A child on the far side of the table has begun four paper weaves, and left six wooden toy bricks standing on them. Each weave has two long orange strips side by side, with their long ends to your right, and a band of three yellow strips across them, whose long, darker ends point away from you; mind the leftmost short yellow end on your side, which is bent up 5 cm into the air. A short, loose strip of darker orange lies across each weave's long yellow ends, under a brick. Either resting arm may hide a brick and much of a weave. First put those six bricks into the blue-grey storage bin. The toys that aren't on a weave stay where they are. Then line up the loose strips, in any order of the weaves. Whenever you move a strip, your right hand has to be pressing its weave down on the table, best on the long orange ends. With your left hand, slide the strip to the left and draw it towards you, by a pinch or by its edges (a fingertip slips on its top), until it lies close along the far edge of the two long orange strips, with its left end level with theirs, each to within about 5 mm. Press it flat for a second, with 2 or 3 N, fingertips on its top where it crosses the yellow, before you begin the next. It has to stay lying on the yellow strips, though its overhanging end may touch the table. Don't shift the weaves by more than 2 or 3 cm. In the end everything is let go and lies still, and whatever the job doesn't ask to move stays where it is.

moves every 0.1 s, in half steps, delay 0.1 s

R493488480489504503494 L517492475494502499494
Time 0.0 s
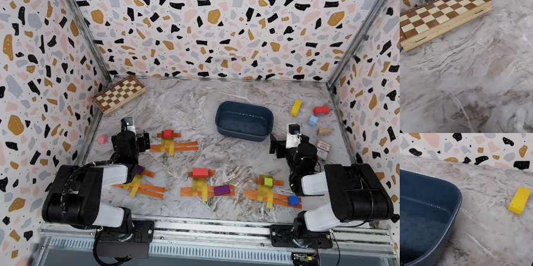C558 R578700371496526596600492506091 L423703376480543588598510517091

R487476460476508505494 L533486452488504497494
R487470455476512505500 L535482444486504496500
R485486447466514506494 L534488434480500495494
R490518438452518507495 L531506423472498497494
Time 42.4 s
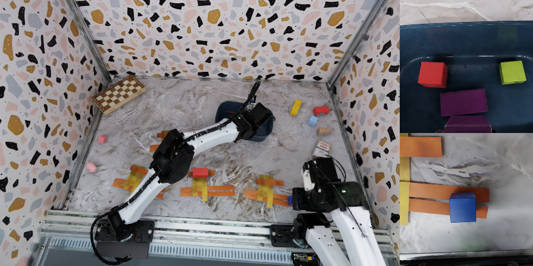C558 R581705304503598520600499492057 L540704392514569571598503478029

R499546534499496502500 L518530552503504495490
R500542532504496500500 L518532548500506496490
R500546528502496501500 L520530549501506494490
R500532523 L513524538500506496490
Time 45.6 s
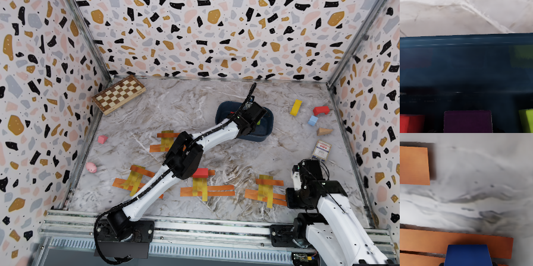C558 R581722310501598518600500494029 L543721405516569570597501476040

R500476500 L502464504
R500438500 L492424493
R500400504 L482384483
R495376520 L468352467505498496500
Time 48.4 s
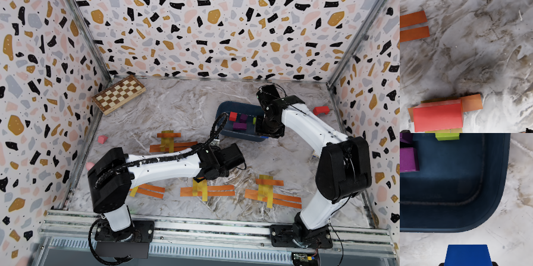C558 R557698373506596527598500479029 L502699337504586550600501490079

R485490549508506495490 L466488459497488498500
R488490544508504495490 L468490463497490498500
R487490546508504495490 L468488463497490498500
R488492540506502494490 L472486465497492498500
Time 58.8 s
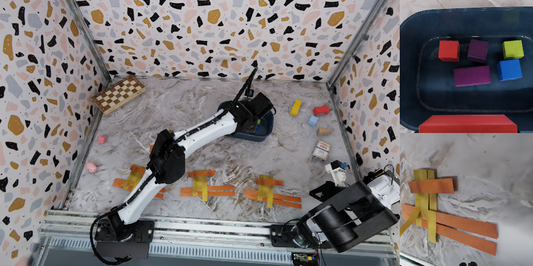C558 R591706312451579535582556487000 L534692382511579560597503478059

R480488491499498509500 L507494500496502495490
R483490493500498507500 L506494501
R489492496 L504498500
R494494499
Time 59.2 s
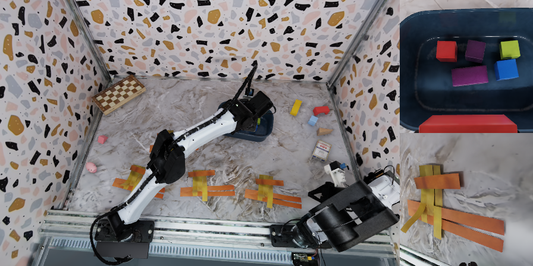C558 R589705311447578534580559488000 L535691382513580559597501477059

R497496501
hold
hold
hold
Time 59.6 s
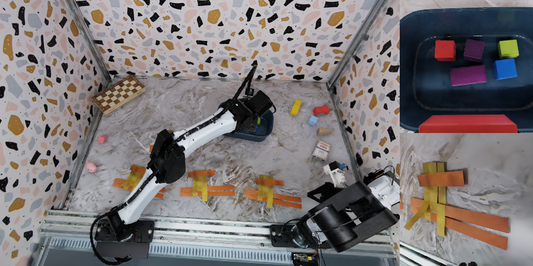C558 R589704311447578534580559488000 L535691382513580558597501477059

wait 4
L503524518
L507548535499502502490
L509560545497504501490
L513568552497506501490
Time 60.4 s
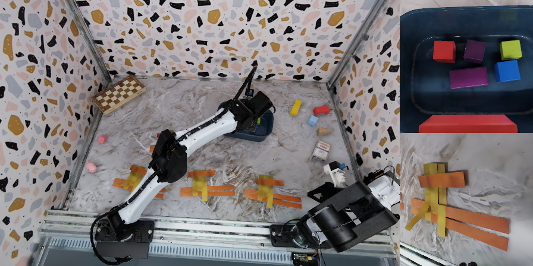C558 R589704311447577534579560488000 L535697386512581557597502477059

L514558550499506497490
L521544547500508496490
L518524532501506494490
L518520525501506494490
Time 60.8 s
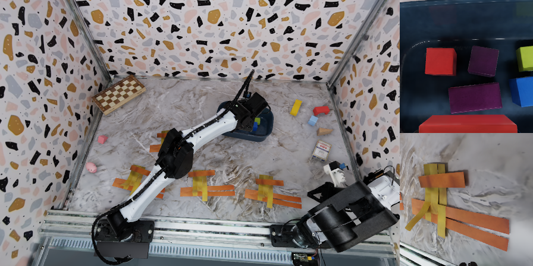C558 R589704311447577534579560488000 L536708393512583555597502476059

L513520517502504497490
L515520518503504495490
L511524516
L509520517
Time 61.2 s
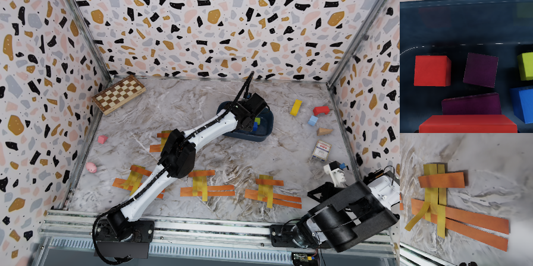C558 R589704311447578535580559488000 L537711394513583555597501475059

L508520514
L506524513
L506526510
L506524510
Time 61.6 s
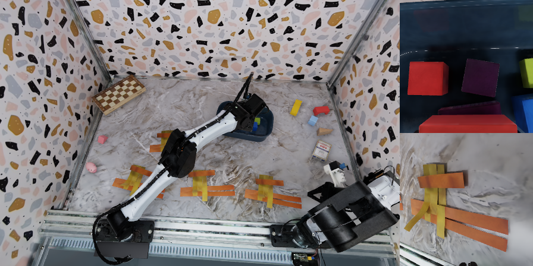C558 R589704311447578535580559488000 L537714396513582555597501475059

L506514510
L507508509
L505506508
L504504505
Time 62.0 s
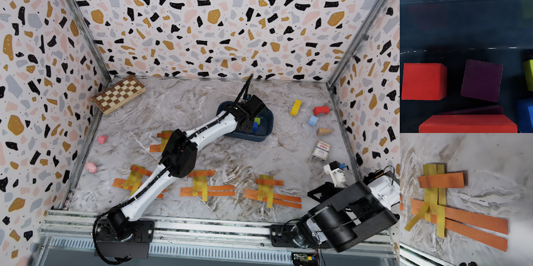C558 R589704311447578535580559488000 L537716396513582555597501475059

L504502505
L506498506
L504500505
hold
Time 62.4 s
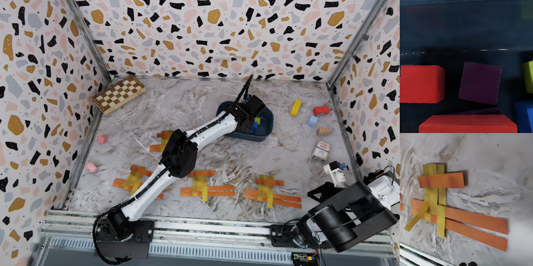C558 R589704311447578535580559488000 L538715397514582556597500474059

hold
hold
hold
hold
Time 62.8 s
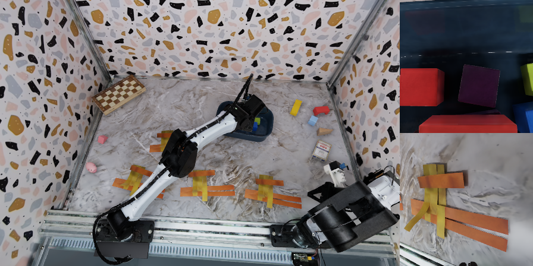C558 R589704311447578535580559488000 L538715397515582556597500474059

L498504499499500502514
L498504499499500502511
L498502499499500502508
hold
